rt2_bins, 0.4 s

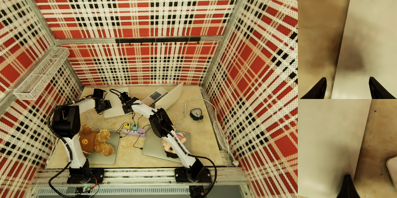R 471 98 29, 48 18 -86, 41 -91 4, 0. L 472 286 42, 45 1 -89, 36 -92 17, 68. Camera -130 -71 870, 64 1 -77, -1 -100 -2

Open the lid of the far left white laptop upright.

0 128 128 124 128 129 128 255 128 126 124 128 128 129 70
